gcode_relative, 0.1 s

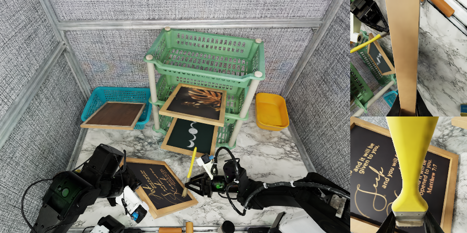R 174 17 120, 14 95 -29, 64 -31 -70, 37. L 117 198 260, 34 -44 -83, -51 66 -56, 14. Camera -127 70 893, 64 0 -77, -1 -100 -1

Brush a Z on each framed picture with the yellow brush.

T1 G91 G1 X3.0 Y-3.8 Z2.6 A0.0 B0.0 C0.0 S0.0
T2 G91 G1 X0.2 Y-0.2 Z2.2 A-0.2 B-0.2 C-0.1 S0.0
